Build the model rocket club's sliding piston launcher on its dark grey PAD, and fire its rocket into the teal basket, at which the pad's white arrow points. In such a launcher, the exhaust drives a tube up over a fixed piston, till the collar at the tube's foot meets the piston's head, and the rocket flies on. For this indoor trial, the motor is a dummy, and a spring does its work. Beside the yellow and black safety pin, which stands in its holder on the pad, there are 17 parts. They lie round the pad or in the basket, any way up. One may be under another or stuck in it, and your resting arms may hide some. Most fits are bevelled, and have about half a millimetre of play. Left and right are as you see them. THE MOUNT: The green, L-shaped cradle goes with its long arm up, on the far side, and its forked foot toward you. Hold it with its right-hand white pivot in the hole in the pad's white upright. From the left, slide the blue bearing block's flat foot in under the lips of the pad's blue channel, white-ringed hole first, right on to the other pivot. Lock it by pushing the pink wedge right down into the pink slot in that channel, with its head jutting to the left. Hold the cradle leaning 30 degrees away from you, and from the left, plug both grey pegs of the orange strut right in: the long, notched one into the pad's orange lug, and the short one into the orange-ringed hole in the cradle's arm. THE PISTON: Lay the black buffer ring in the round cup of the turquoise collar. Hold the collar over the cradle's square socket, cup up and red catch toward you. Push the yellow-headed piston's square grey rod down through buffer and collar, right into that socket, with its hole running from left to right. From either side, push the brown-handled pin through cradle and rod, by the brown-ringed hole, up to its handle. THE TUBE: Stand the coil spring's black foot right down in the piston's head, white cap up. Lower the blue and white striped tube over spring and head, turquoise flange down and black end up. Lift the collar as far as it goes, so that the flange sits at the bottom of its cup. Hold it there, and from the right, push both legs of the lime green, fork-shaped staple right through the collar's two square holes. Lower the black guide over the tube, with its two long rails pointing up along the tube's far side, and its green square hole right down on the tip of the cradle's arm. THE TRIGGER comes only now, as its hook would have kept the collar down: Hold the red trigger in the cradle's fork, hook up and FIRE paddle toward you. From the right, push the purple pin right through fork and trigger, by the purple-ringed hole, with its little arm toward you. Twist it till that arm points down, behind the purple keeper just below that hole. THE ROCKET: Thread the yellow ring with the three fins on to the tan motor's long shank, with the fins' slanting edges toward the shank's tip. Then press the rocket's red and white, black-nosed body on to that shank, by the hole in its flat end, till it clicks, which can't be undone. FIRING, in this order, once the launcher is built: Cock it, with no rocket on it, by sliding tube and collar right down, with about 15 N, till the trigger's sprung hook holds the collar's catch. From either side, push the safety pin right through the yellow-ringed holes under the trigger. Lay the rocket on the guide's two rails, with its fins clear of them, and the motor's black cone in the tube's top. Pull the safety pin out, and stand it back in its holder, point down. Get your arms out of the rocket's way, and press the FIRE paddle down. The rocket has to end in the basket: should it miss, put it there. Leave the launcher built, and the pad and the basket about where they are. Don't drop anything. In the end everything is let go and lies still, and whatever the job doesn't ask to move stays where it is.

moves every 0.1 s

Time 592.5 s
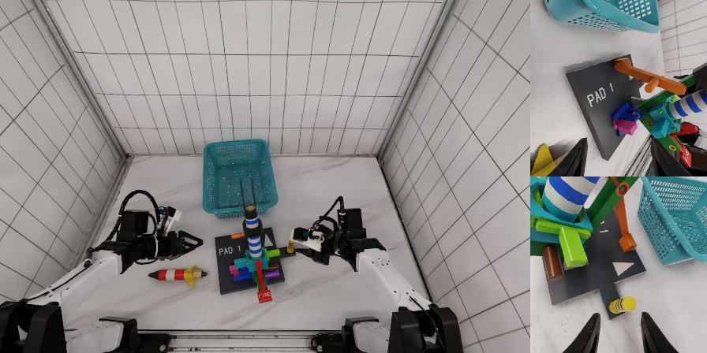C550 R524693346429561535521470593037 L450693346581552529557420484055

R510508504477519492500 L472506508481479507500
R508506504478519491500 L472506506481479507500
R506505503479519490500 L472507504481479507500
R505504504480520489500 L472507502481479507500
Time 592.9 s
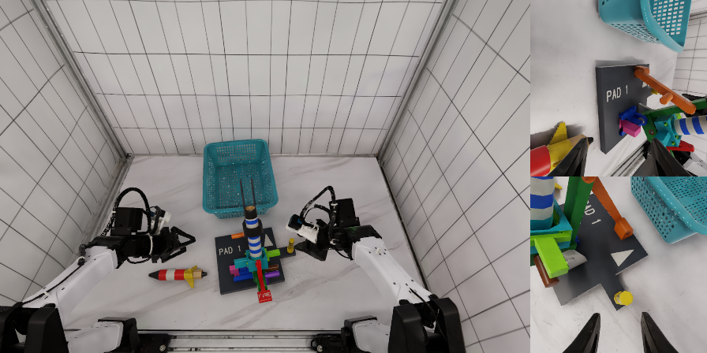C550 R524693348441574531536489593037 L442695347572562532561422515055

R505502503481521487500 L472507501481478507500
R505501503482522486500 L472508499481478507500
R507502502487517490500 L473509497481478507500
R509506501492512493500 L474509496480479507500
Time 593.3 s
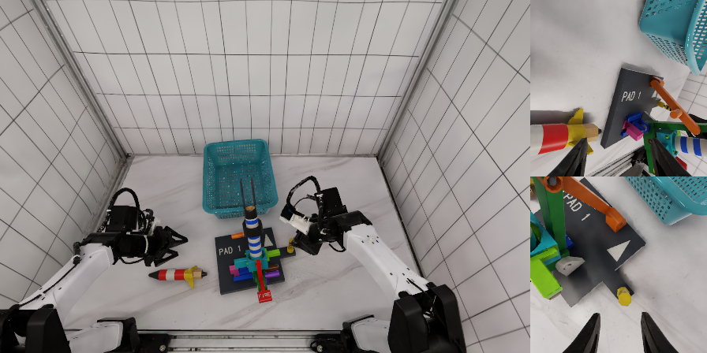C550 R522691349453584528548498588037 L437697345564570532558429539055

R510508500496507495500 L474510495480479507500
R507506501498504497500 L475510495480479506500
R504504502 L475514493479478506500
R503504502 L476516491478478506500
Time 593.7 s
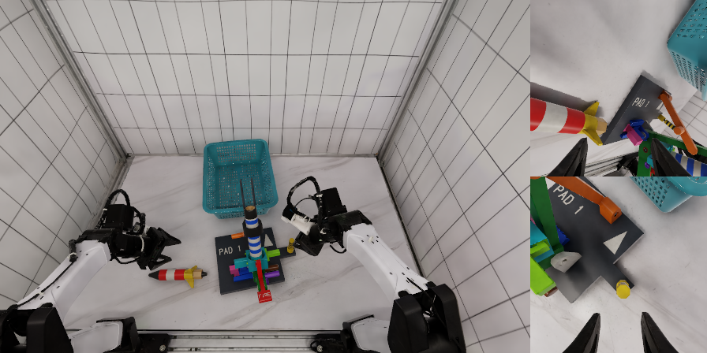C550 R525692349457586527554500584037 L431699343556578528549442565055

R502503502 L477517491478479507500
R502502502 L477517491478479507500
R501501502 L478517490478479507500
L478518488478478507500
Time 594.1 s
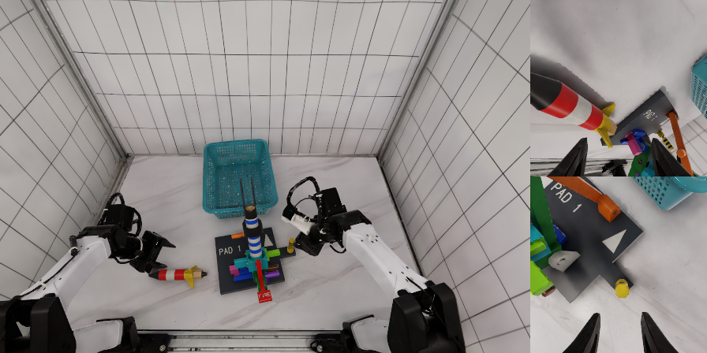C550 R525693349458587527554500584037 L426703340549584521536458584055

L479517487479478508500
L479517486478478508500
L482513490484484507500
L482512490485485507500
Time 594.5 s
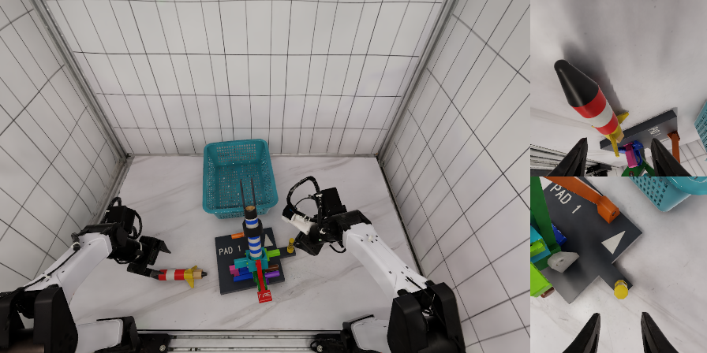C550 R525693349458587527554500584037 L423707336544589515522474594055

L483510490486487507500
L484510489486487507500
L486508491489490507500
L487507491489491507500
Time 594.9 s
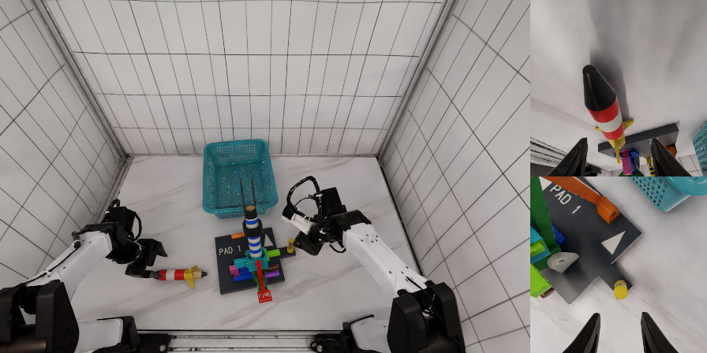C550 R525693349458586527554500584037 L421709334540591510512484598055

L487507491489491507500
L486508490488491507500
L486508489488490507500
L487507490489492507500
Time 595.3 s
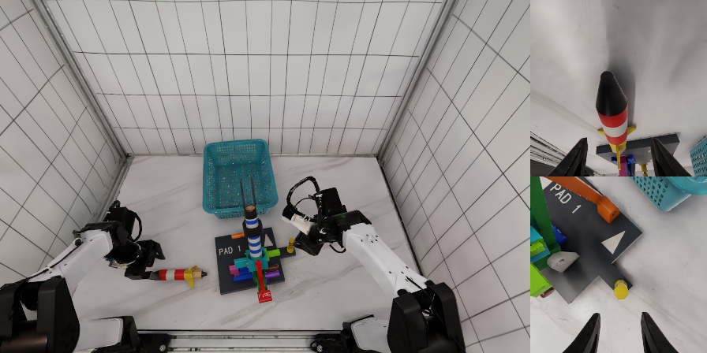C550 R525693349458587527554500584037 L419710332537593506503492600055

L488505492491494506500
L490504494494497505500
L491504495495498505500
L491504495496499505500
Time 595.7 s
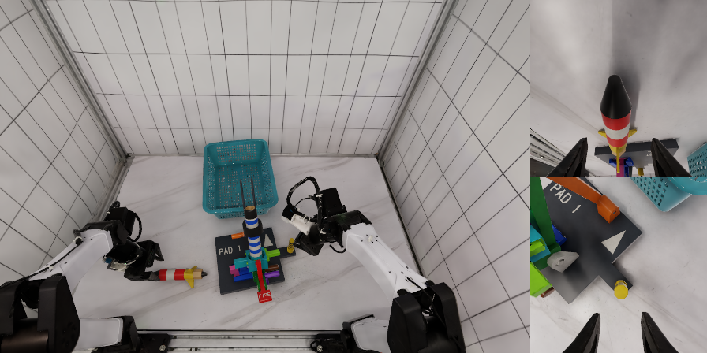C550 R525693349458587527554500584037 L419710332536593505500495600055

L491504495496499505500
L493503496496499504500
L495502497497500502500
L498500498
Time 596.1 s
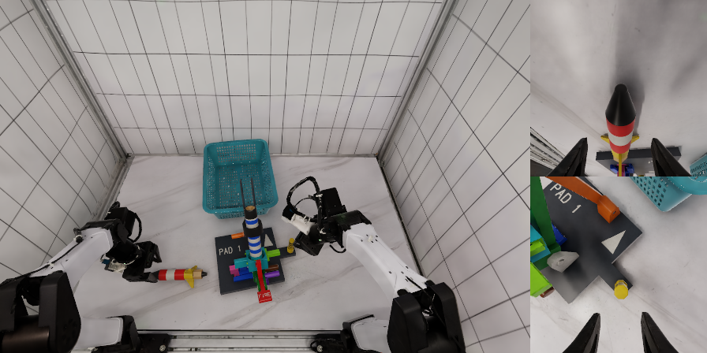C550 R525693349458587527554500584037 L417711331533594502499499600055

hold
hold
hold
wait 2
R497509502499501503500
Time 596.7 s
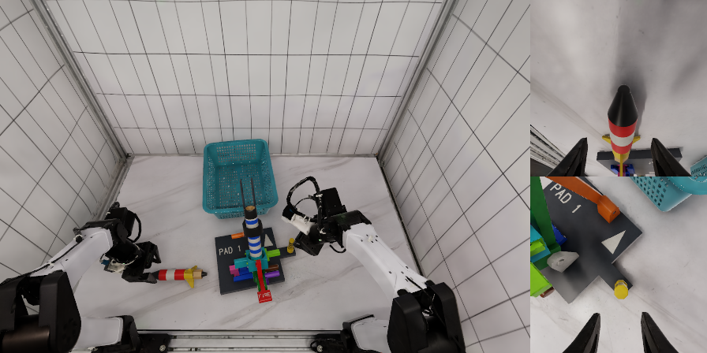C550 R525693349458587527554500584037 L417711330533594501498500600055

R494516504498501505500
R492519506497502506500
R493512508498502506500
R492505509500502506500
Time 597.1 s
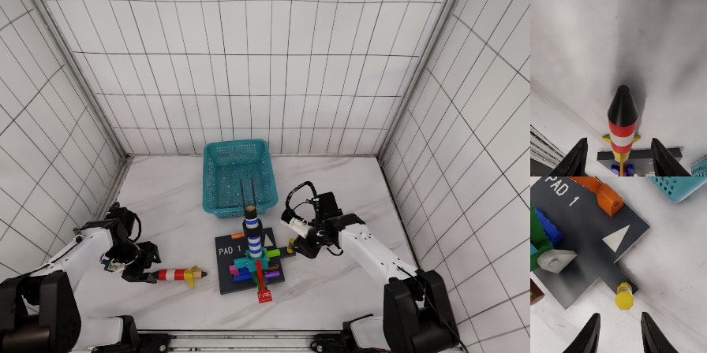C550 R524700350456587524554504584037 L417711330533594501499500600055

R492503509501502505500
R492504507501502504500
R492505505500502503500
R493504505500501503500
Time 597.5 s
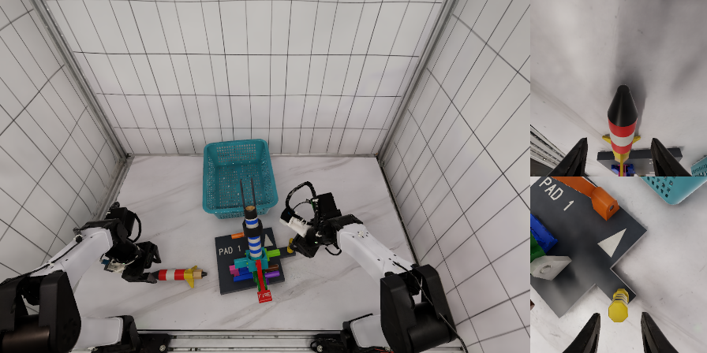C550 R523702351455586525555504584037 L417711330533594501499500600055

R493504504
R492504504
R492503502
R492501502
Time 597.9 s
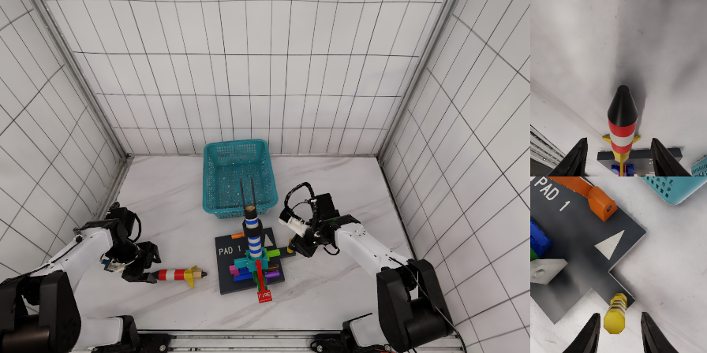C550 R522703352455585525555504584037 L417711330533594501499500600055

R494500501
R495499500
R495499499
R495499499
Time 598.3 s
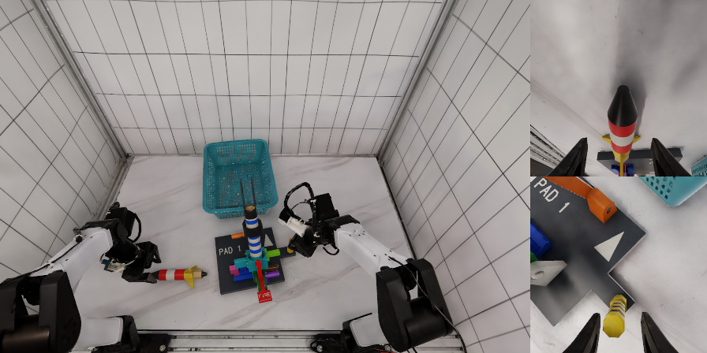C550 R522704353454585526555504584037 L417711330533594501499500600055

R495499499
R496499499
R498499500
hold
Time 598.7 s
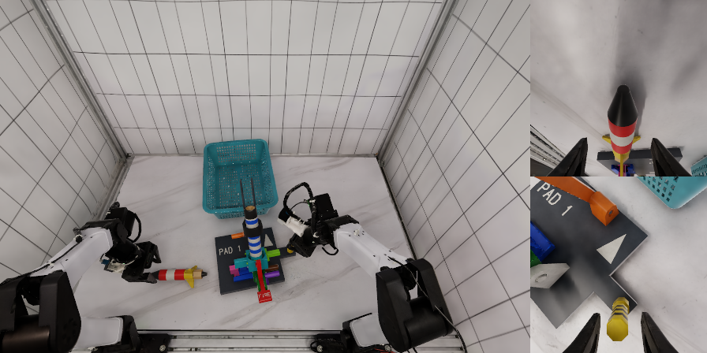C550 R521703353453585525555505583037 L417711330533594501499500600055

hold
R500500500500500500469
R500500500500500500469
R500500500500500500484
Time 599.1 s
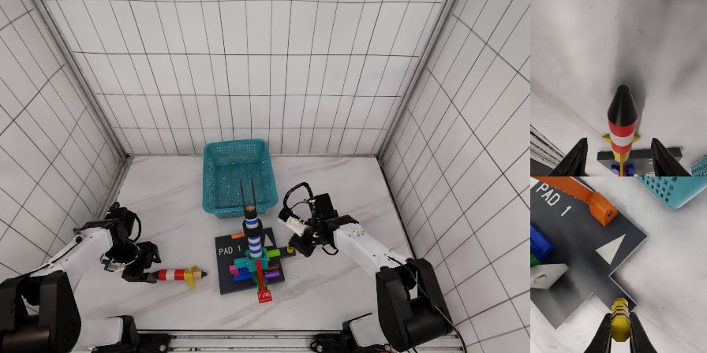C550 R521703353454585526555505583015 L417711330533594501499499600055

R499500499500500500492
R499500499500500500492
R499500499500500500492
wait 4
R499497501
R498495503502500501490
R498488503
R498480502
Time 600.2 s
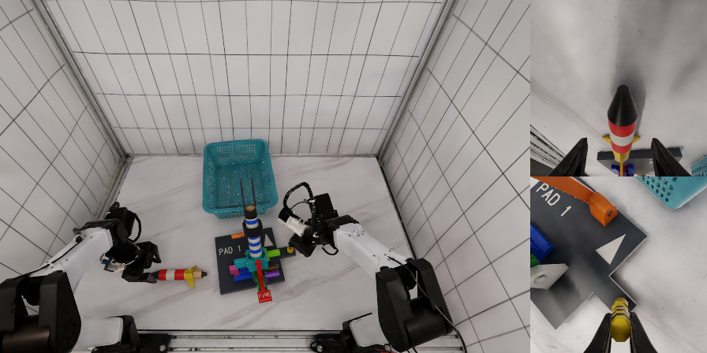C550 R521703353454585526555505583015 L417711330533594501499499600055

R499475501501500501490
R500470499500500500490
R500472499
R500479498
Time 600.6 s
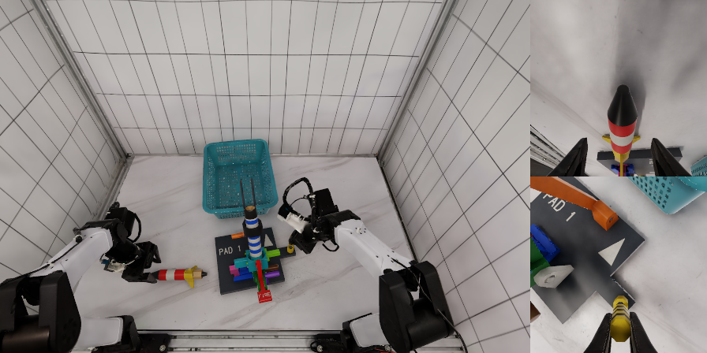C550 R521699353454585525555506583015 L417711330533594501499499600055

R500487499
R500489500
R500489500
R500489500
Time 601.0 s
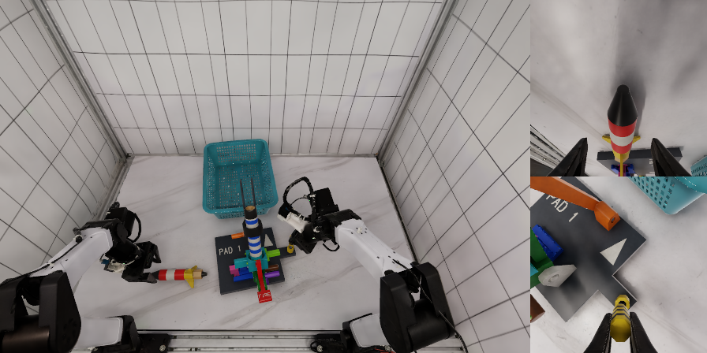C550 R520698353454585524555506583015 L417711330533594501499499600055

R500490501
R500492502
R500496502
R500499502
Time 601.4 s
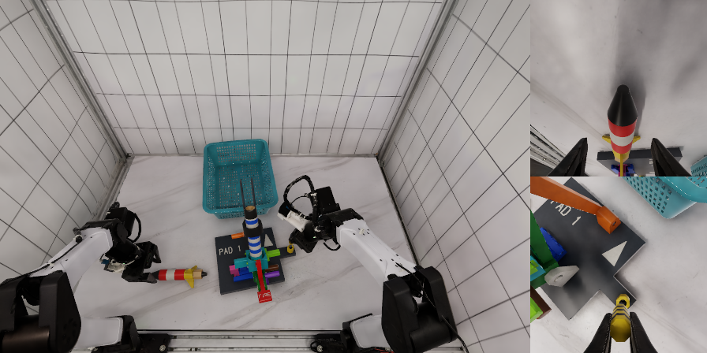C550 R520696352453585525555506583015 L417711330533594501499499600055

hold
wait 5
R506498487495505498490
R512496473490509496490
R512496474490509496490
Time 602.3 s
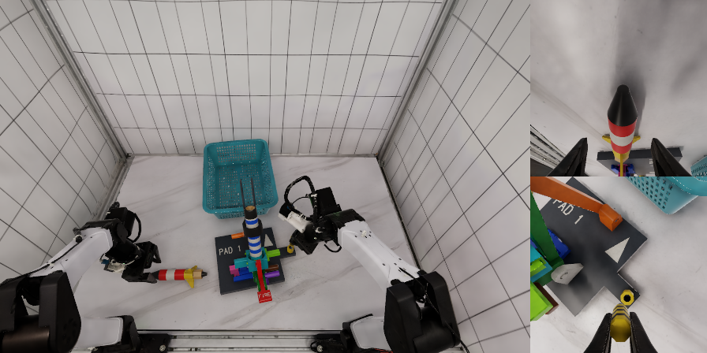C550 R521694349454586524558508581015 L417711330533594501499499600055

R512501474487512498490
R511509476483514501490
R510512476480517504490
R509512476479519506490
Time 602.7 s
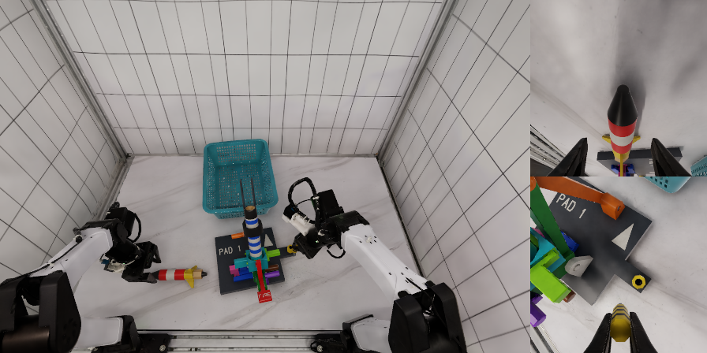C550 R522693345456587520566516574015 L417711330533594501499499600055

R507512475478520507490
R506511475478520508490
R504510475478520509490
R504510475477520509490
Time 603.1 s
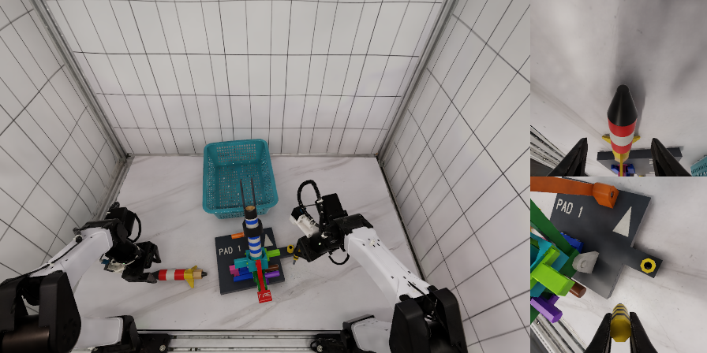C550 R524695340452587514577534554015 L417711330533594501499499600055

R503509476477519509490
R502509477477519509490
R502508477477519510490
R501508477477519510490
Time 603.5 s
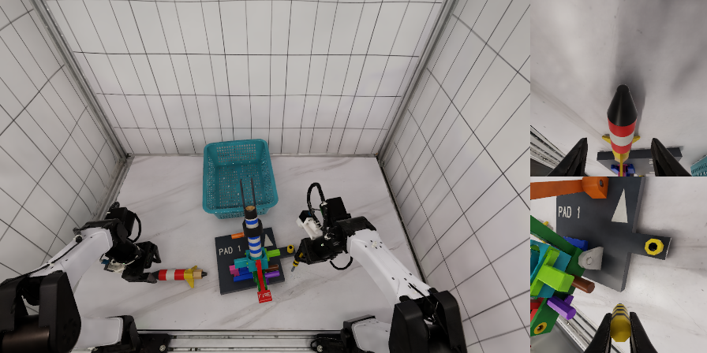C550 R524696336447584508582549531015 L417711330533594501499499600055

R501507477476519509490
R500507477476519509490
R499506478476519509490
R499506478476519509490
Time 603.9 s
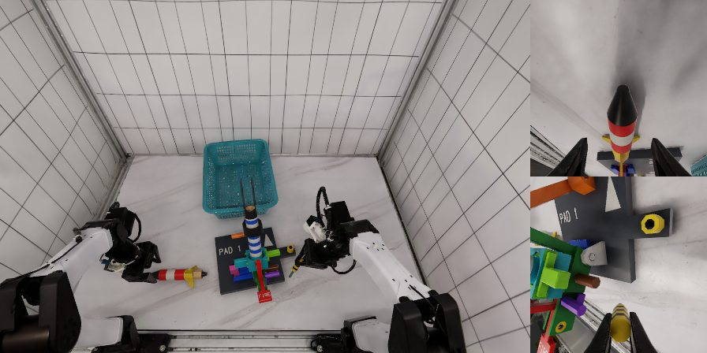C550 R524696333441581503581559506015 L417711330533594501499499600055

R499505479476519509490
R499504479475519510490
R499503480475518510490
R499503480475518509490
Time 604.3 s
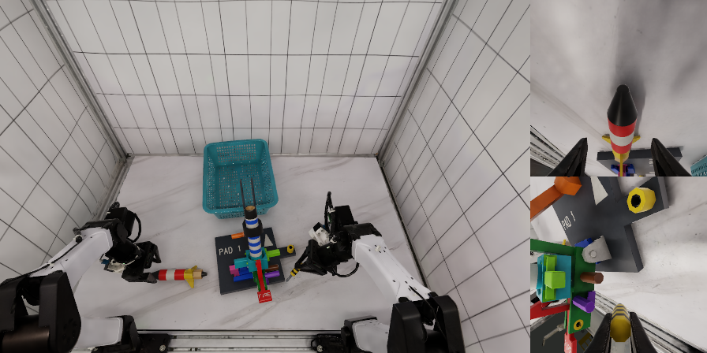C550 R524696330434575499574564480015 L417711330533594501499499600055

R498502480475518509490
R498502480474518509490
R498502480474518509490
R498501481474517509490
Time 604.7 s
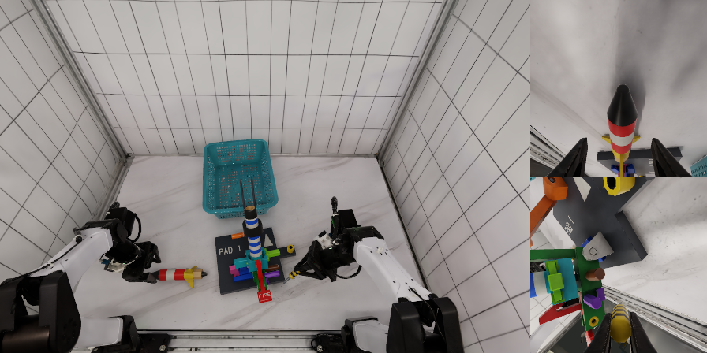C550 R523696327429570497565564459015 L417711330533594501499499600055

R498501481474517510490
R497499482474517510490
R497499482473517510490
R496498482473516510490
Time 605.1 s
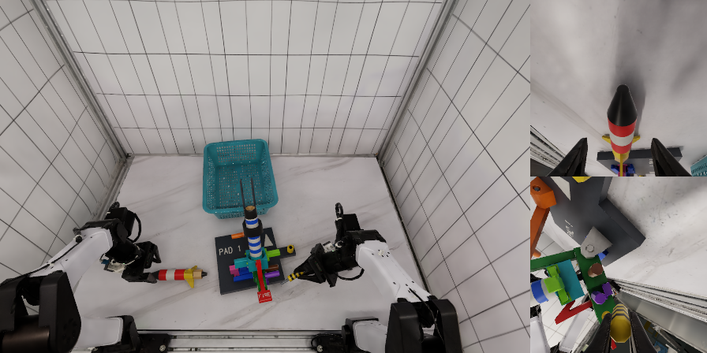C550 R523695325422563496550557434015 L417711330533594501499499600055

R497498483472516510490
R497498483472516509490
R496497483472516509490
R496497483472516510490
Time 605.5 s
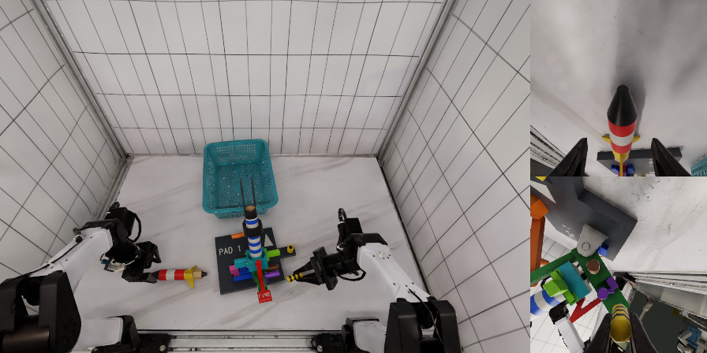C550 R522694322417556495535544417015 L417711330533594501499499600055

R494497485476513508490
R492499486481510507490
R490499488485507505490
R490500489488505505490
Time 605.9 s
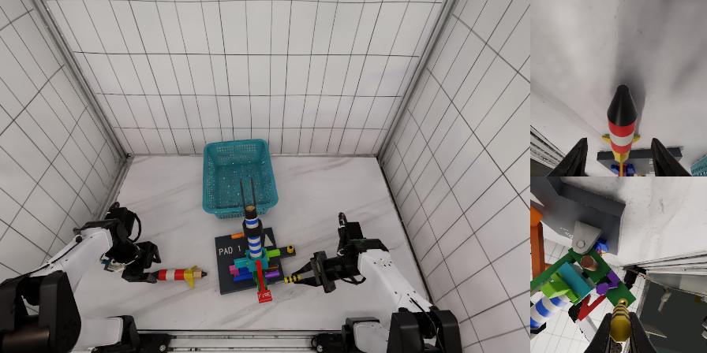C550 R520693320414551496524534409015 L417711330533594501499499600055

R490501490489504504490
R492502491490504504490
R495503492492503503490
R498503493493502502490
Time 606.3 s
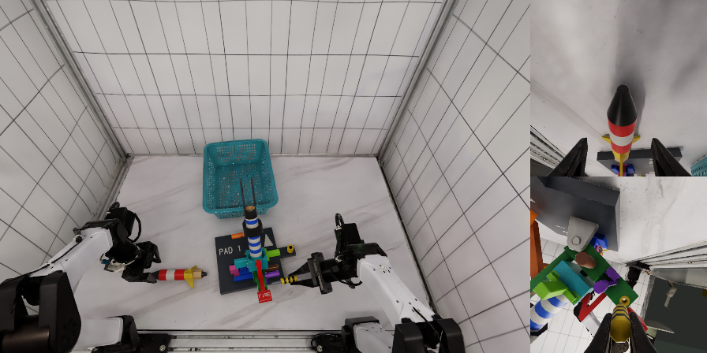C550 R518693320413549497520530407015 L417711330533594501499499600055

R499504494494501502490
R499504493495500502490
R499504493495500502490
R500504493495500501490
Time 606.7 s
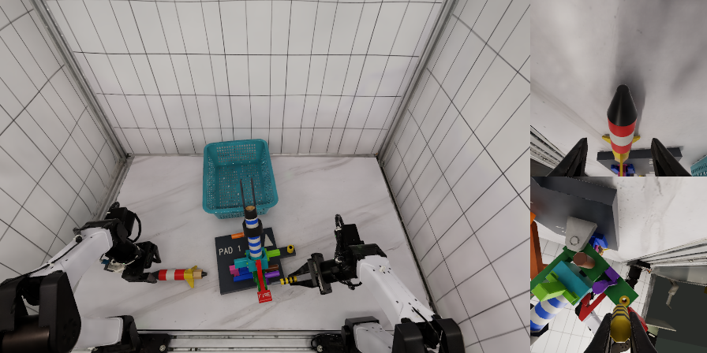C550 R518693319412548496519528406015 L417711330533594501499499600055

R500503495497500500490
R500502497
R500502498
hold
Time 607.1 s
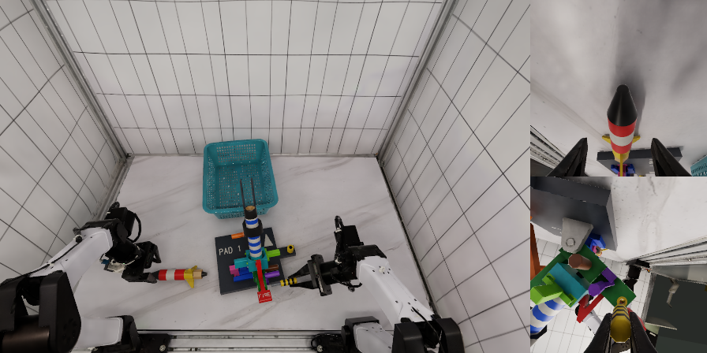C550 R518694318412548496519527406015 L417711330533594501499499600055

hold
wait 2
R498500499500500499490
R496499498501501497490
R494499498502501495490
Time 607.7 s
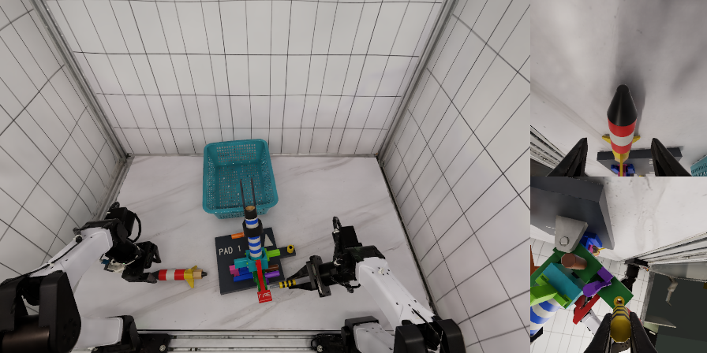C550 R517693316412548494520525405015 L417711330533594501499499600055

R495498500503502494490
R498501504503503494490
R501503506502504495490
R502504506502503496490
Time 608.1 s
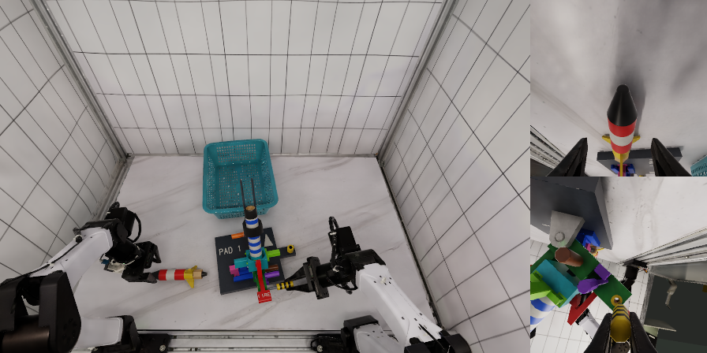C550 R515693316414550494521525405015 L417711330533594501499499600055

R502503505502502497490
R502502505503502497490
R502502505503501497490
R502502504503501498490
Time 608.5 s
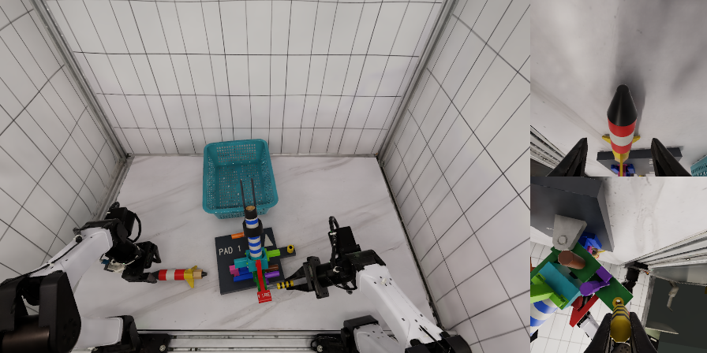C550 R515693316415552496520525405015 L417711330533594501499499600055

R501501503
R501500502
hold
hold
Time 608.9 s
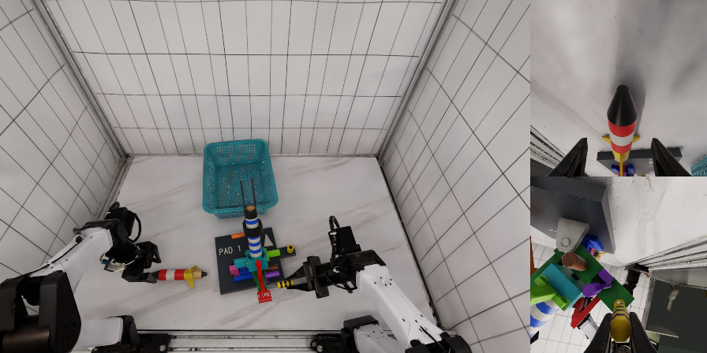C550 R516693317415553497520526406015 L417711330533594501499499600055

hold
R499500500
R498500500
R497500500
R496500499500500501490
R497500499
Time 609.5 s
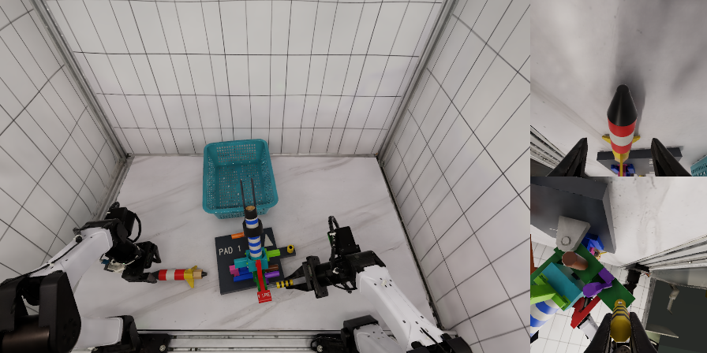C550 R515693317415552497520527406015 L417711330533594501499499600055

hold
hold
hold
hold
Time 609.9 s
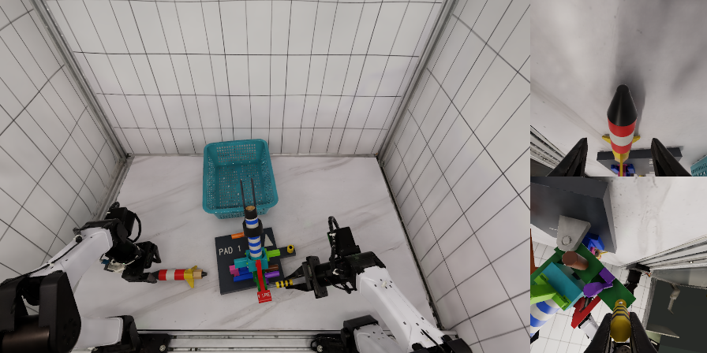C550 R515693317415552498519527406015 L417711330533594501499499600055

R498501499
R497500499
R498500500
hold
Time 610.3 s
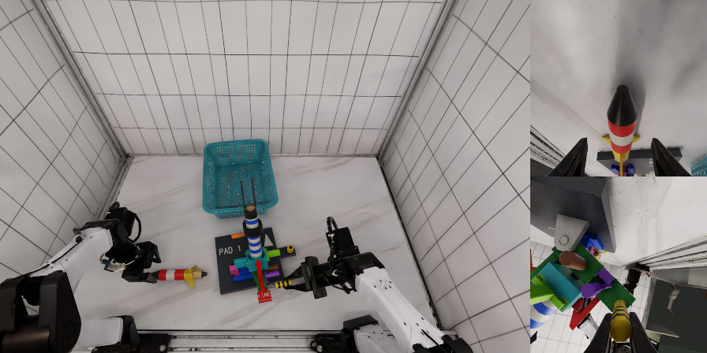C550 R514693317415552497519527406015 L417711330533594501499499600056

hold
hold
R497500499
R494500499
R492500499
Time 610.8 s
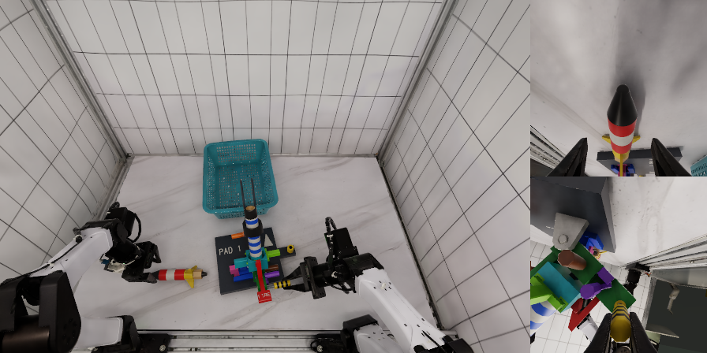C550 R513693316415552497520527406015 L417711330533594501499499600056

R492499499
R492500499
R492500499
R492499499
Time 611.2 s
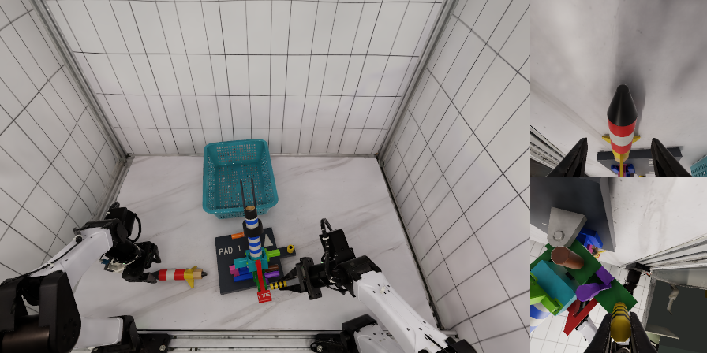C550 R511693316415552497520527406015 L417711330533594501499499600056

R492499499
R492499499
R492499499
R495500499
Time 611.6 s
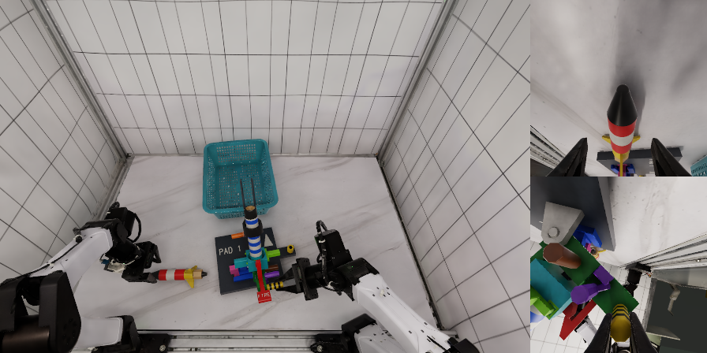C550 R508693316415553497520527406015 L417711330533594501499499600056

R497500500
R498500500
R498500500
R498500500
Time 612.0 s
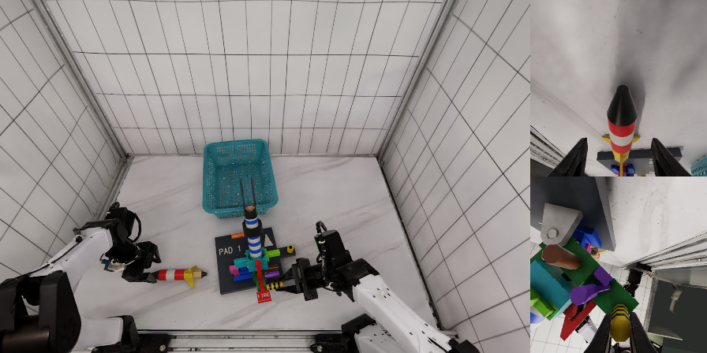C550 R508693315415553497519526405015 L417711330533594501499499600056

R498500500
R498500500
R498500500
R499500500500500501514
R499500500500500500511
R510493500500500500509
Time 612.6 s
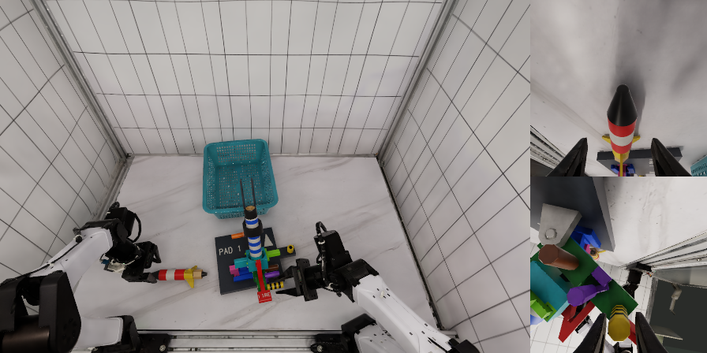C550 R508694315415553497519525405026 L417711330533594501499499600056

R522486501
R523479504495499501500
R517474505490497503500
R505477503484494506500
